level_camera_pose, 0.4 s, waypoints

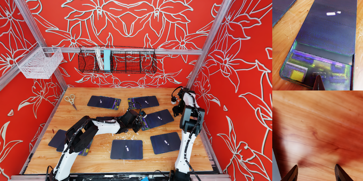R 358 844 574, -1 100 1, 93 0 37, 58. L 59 841 484, 61 66 43, 57 0 -82, 0. Camera 860, 2 71 70, 100 -3 0
R590711393499600501593500537058 L515710371561566543557500418000

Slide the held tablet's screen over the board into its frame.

R589710394499600502593500537057 L514711371560568542558500418000
